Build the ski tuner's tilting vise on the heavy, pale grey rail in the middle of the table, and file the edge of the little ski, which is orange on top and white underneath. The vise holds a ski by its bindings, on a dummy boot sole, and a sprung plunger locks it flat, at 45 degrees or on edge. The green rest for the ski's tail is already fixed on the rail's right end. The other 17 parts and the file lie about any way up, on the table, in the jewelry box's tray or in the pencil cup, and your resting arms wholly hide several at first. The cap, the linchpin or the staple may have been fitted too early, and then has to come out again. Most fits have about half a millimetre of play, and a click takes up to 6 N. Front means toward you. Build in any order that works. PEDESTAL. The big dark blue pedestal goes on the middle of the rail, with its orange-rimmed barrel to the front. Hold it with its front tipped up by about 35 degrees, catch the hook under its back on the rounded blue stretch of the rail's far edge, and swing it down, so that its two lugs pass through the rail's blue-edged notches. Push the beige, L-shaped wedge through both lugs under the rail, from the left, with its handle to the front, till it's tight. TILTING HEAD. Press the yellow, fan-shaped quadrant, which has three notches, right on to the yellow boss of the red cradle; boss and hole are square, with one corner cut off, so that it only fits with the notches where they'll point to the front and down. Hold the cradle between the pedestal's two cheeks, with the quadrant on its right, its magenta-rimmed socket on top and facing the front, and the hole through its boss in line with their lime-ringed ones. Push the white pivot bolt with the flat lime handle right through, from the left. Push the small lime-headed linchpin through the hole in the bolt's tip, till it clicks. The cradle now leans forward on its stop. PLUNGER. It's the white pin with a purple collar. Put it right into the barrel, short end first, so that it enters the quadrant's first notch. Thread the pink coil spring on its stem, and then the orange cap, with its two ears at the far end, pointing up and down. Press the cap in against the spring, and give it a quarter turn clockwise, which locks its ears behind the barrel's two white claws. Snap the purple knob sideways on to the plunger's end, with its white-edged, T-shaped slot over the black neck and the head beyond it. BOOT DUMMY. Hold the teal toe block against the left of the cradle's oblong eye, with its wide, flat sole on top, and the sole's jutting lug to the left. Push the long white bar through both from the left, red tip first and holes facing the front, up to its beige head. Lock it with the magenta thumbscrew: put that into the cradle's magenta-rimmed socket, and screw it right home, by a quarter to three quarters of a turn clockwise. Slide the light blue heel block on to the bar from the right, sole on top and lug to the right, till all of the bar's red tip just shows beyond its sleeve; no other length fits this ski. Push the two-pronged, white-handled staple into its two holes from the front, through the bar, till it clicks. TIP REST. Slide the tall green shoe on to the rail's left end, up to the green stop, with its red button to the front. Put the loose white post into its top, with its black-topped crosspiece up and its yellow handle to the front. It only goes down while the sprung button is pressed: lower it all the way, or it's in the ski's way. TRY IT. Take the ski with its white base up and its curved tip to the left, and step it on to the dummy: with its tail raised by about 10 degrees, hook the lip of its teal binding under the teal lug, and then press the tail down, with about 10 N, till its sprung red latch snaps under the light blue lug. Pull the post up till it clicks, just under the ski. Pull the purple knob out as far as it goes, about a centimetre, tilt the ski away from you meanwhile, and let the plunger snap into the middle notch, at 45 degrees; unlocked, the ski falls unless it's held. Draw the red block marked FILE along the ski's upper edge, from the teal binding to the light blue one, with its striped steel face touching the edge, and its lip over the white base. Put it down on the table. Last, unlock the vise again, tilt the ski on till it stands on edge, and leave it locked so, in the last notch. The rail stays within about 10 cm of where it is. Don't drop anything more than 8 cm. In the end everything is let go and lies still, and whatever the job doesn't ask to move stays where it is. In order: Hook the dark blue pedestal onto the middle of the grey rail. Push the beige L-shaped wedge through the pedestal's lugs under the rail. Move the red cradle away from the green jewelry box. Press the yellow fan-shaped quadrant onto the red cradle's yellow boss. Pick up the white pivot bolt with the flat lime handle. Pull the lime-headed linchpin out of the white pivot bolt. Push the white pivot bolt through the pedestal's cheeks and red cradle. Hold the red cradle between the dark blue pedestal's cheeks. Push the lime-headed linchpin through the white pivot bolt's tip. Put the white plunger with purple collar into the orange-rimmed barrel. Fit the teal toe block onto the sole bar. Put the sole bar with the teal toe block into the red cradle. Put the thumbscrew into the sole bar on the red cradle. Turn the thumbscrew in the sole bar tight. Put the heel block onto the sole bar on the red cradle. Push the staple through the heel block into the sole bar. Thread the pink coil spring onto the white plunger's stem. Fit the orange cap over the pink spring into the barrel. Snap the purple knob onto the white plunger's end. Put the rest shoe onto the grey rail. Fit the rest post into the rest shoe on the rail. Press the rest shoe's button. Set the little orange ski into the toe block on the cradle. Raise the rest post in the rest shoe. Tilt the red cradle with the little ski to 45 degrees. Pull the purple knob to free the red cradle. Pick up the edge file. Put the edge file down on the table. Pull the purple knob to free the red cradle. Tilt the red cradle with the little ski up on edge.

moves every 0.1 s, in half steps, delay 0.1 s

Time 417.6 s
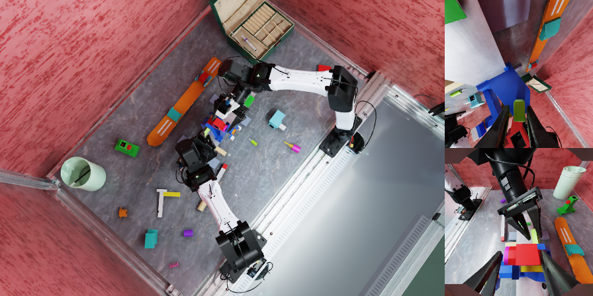C578 R497787331449549429420503560059 L482799328512560579430449550025

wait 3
R515478518 L493480477501500503500
R531460535499502502500 L488458452500502506500
R544434527500514500500 L491436443505508518500
R555416505498524499500 L499428443507514530500
R557426479498536499500 L511444453507522538500
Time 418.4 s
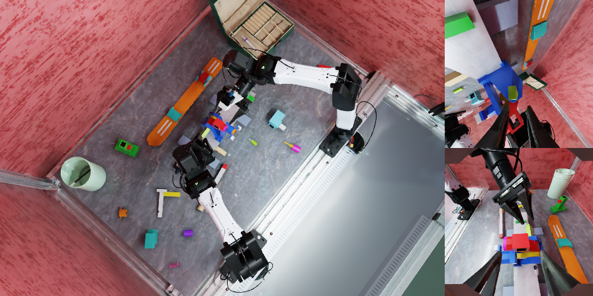C578 R501779337443549434424499565059 L480788322507557582434441547025

R550454470496544494500 L515466459503524543500
R536490474494552492500 L510484463502524545500
R523508482494556492500 L507488466503524549500
R518520489494560492500 L504488470504522552500
R517518493495562496500 L501484471506522552500
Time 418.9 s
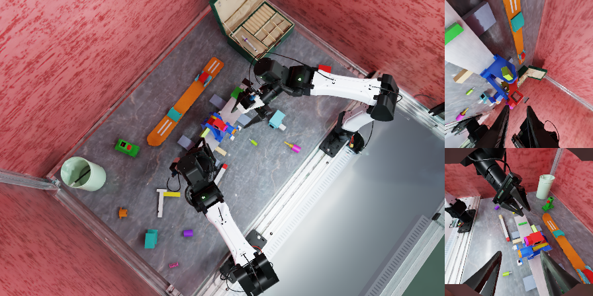C578 R513772330428550451444501583059 L483781315504553585460423550025

R516520495496564499500 L498484472507522555500
R518524497497566501500 L496484473509522556500
R518530502497568501500 L495484475511522558500
R519536506497568501500 L496482480513522559500
R520544509497570501500 L495478482514522559500
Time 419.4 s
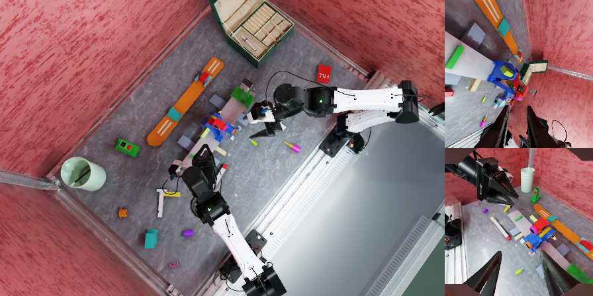C578 R520776324418552476473501596059 L484778309500549587492413549025

R522548511497570503500 L497478482516524560500
R524556512497572503500 L497480482516524560500
R525558514498574506500 L499480483516526560500
R529562516498574506500 L501480484516526560500
R531566516498576508500 L504480482516526560500
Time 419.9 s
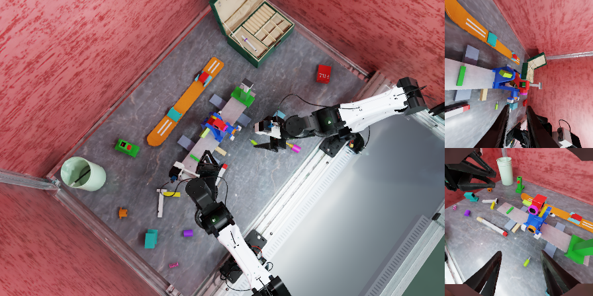C578 R527787320416554504506501600059 L484776304497541591526412541025

R530574518500574506500 L505482485517526558500
R532582517500572506500 L507482485518526556500
R529564522501560509500 L505484491515522545500
R531566522501554509500 L504484493514522542500
R533572521503552509500 L504486493512520542500
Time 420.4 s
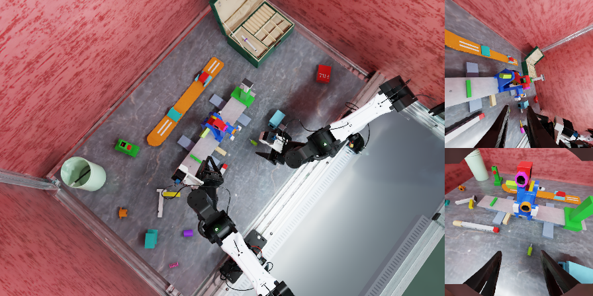C578 R532800318422555531537502593059 L485775300498534594553420530025

R536582514504550506500 L505488491512520542500
R537590514507546504500 L506490489512520542500
R535584515508542509500 L506490489512520542500
R529578514506538513500 L506492489512520540500
R520552511506530514500 L506490494510516533500
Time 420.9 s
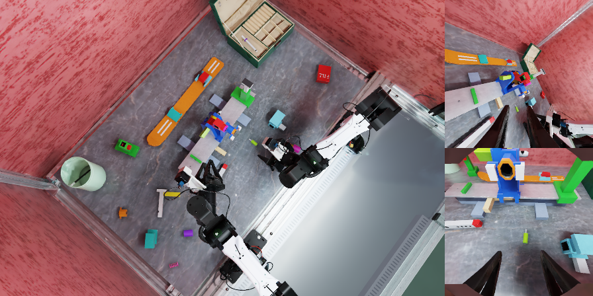C578 R538819317433556549558498582059 L486776297500529596570432520025

R511522512506520514500 L507492490513518538500
R505496512504512514500 L509494486514522547500
R503488511506508513500 L508500482516524554500
R503490509510506509500 L510500482517528558500
R503490509510504507500 L512500481518530561500
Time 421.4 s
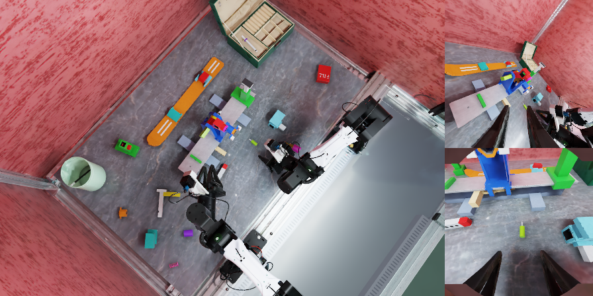C578 R539823317435555552564502577059 L487778293503524597585449509025

R503492509510502507500 L514500482518530561500
R505496510511502506500 L515506480518530562500
R505500510508502502500 L516510482518530561500
R506504508506502500500 L513506487514524547500
R506506506 L513508492513520538500
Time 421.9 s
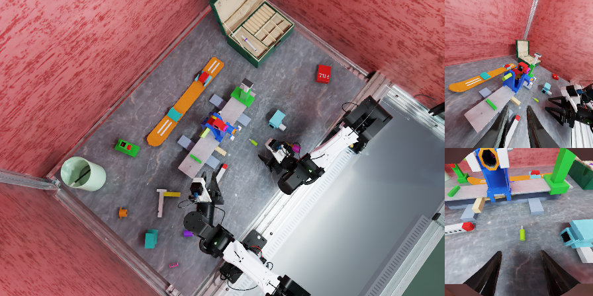C578 R538821318433550555565503576059 L488781289510518598597477494025

R507508504 L508508494511516531500
R505506504 L506516494508514526500
R503504503 L504514495507512523500
R504504501 L504514495506512521500
R502502501 L504514495506512521500
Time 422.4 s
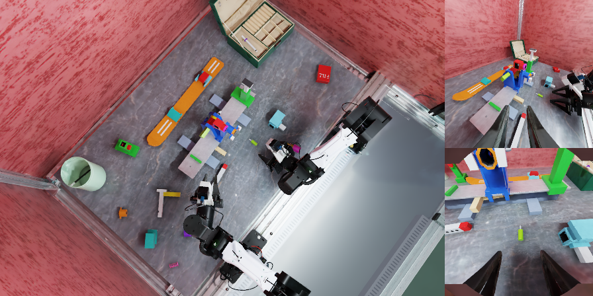C578 R539821318434550556565502576059 L489783288514516598599491487025

L504514495505510516500
L503510497505508512500
L503504499504508508500
L502500501503506505500
L500500500501504504500
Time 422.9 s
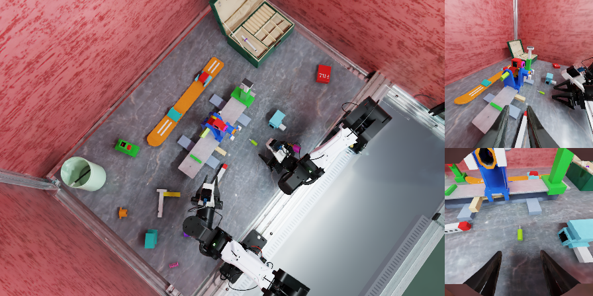C578 R539821319434550556565501576059 L490785287516515598599497484025

hold
hold
hold
hold
R486516512500498500479
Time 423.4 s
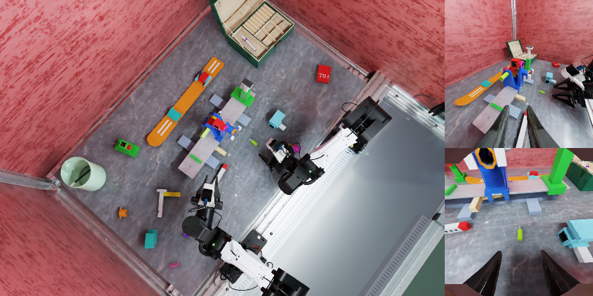C578 R539821319434550556565501576059 L490785287517515597598499483025

R474526521500498500479
R467532525500498500489
R461524517
R460516506494494504500
R464512501494494506500
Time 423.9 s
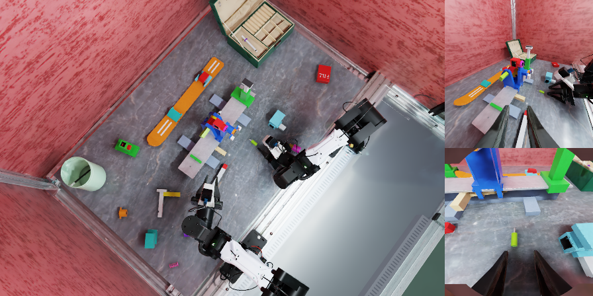C578 R536827324435550558565497576038 L490785287518515597598499482025

R470512501494496504500
R476506496494496504500
R478504497494496504500
R479506501495498503500
R477510505
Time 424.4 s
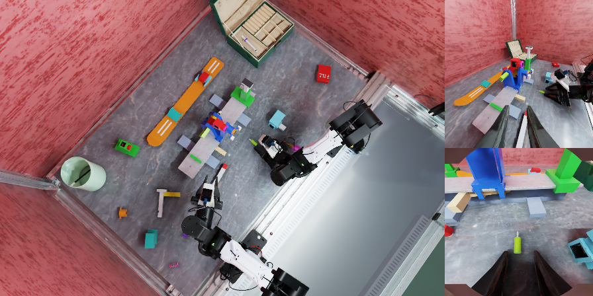C578 R533829325434549557564498577038 L490785287518515597598499482025

R479512506
R481506500495498503500
R484502497495496503500
R489502496495498503500
R490502497
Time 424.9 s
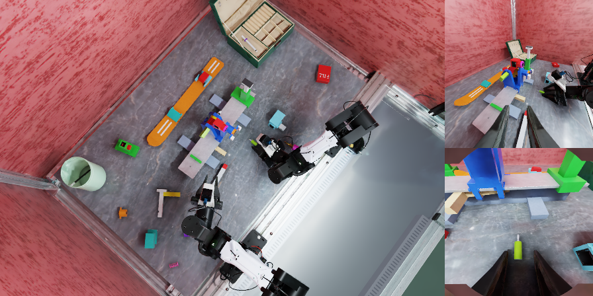C578 R531830326434549557564498577038 L490785287518515597598499482025

R492502498
R492502499
R492500498
R494500498
hold
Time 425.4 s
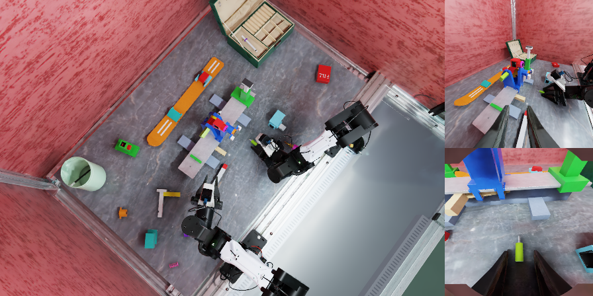C578 R531830326433549556564500577038 L490785287518515597598499482025

hold
hold
hold
R498500499500498500462
R500500500500500500462
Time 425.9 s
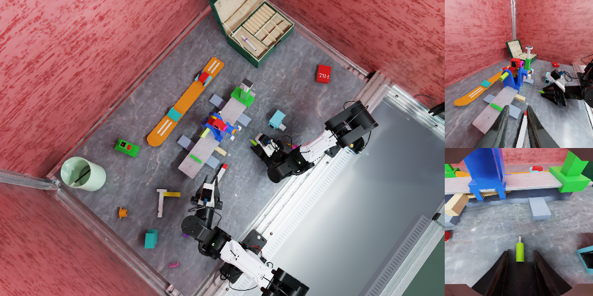C578 R530830326433549555564500577015 L490785287518515597598499482025

R500500500500500500485
R502500501500500500490
R502500501500500500490
R502500501500500500490
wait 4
R502470501 L507500498495502515500
R504440501 L515500499490502530500
R502440501 L515500499491502529500
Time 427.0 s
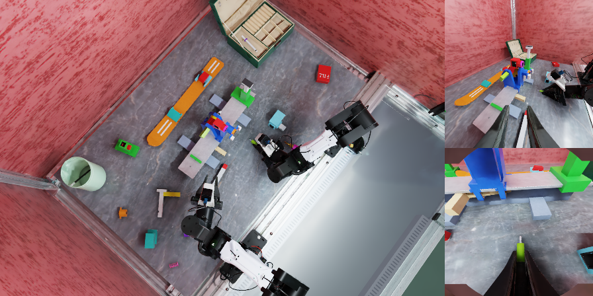C578 R531829326433550555563499577011 L489784287517517597598504483025

R505424504496502501490 L518508495488502532500
R514422509492502498490 L519518493483500532500
R517426512492502498490 L519518493482500530500
R519418519487506496490 L518514495483500532500
R520420521482508492490 L514518496482500530500
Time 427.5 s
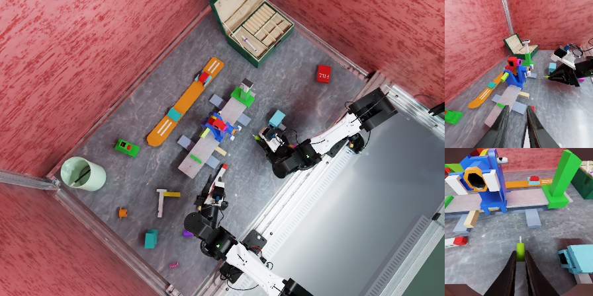C578 R533815327433553553564503577011 L493783287513526596595523480025

R524414524478508489490 L516518497481500532500
R520436517483506493490 L510516495486498525500
R519440519478508489490 L513514498486498531500
R516440522469510484490 L516512503482498536500
R510442520472510489490 L514508502486500531500
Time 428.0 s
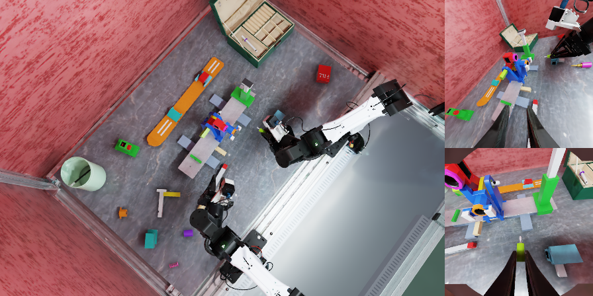C578 R536803332440564549569509572011 L496785287509536593590538476025

R503432516466510493490 L511506506484498537500
R503438516462510488490 L510512507483496541500
R494436517454512487490 L519510519478498548500
R488432519451514488490 L514506521479494552500
R486450512450512486490 L508504528480490555500
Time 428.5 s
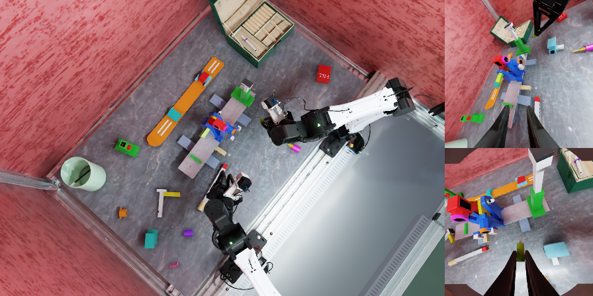C578 R533788338447576537576524560011 L503784291503546589576556468025

R483462507450512486490 L505504531480488556500
R479466506447512487490 L502508539478486556500
R476466503449512490490 L500506544479486558500
R470466501448514492490 L499502548481486559500
R466470500447514494490 L502496553483486560500
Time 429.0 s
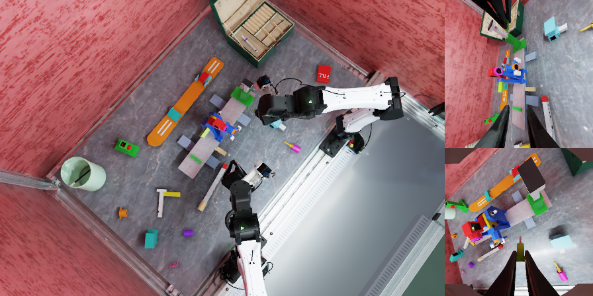C578 R527781343456588518585534542011 L510786300488557581554572457025

R463474498447516495490 L504490558485488558500
R459478497447516495490 L508484561487490559500
R451484495446516497490 L511486564487490559500
R446490493446518497490 L515488564487492559500
R437506488448518500490 L505488542493492542500
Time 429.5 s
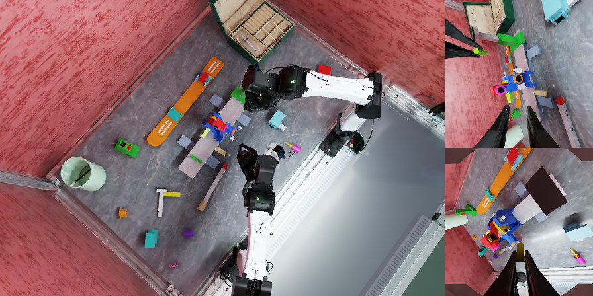C578 R517780346460592495590540518011 L516786314469559575527581448025

R433516485454516500490 L493490515498492527500
R444514484463512503490 L484490497501492515500
R447510487475508507490 L489490496501494511500
R453502489482506509490 L493492496502496507500
R456500492485506508490 L495494496
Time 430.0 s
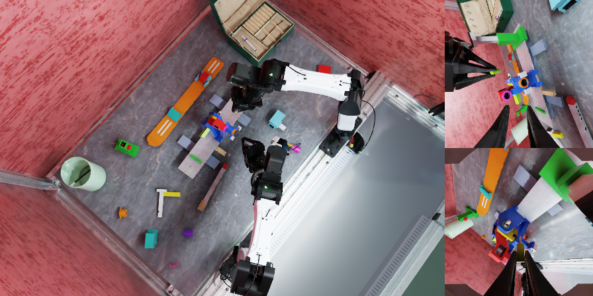C578 R508786345462590480592540503011 L516785317461556573520582447025

R459506491487504506490 L497496497
R463504490489502507490
R468496490493502508490
R473490491495502509490
R476492496498502508490
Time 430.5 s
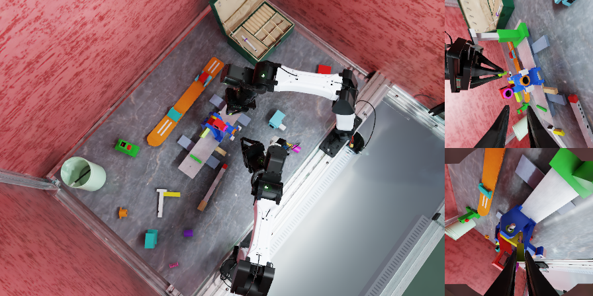C578 R504790344461589476592539498011 L515785316459555572519583447025

R477496501498502508490
R476502503498500506490
R478504503496500505490
R481500500
R484494499498500506490
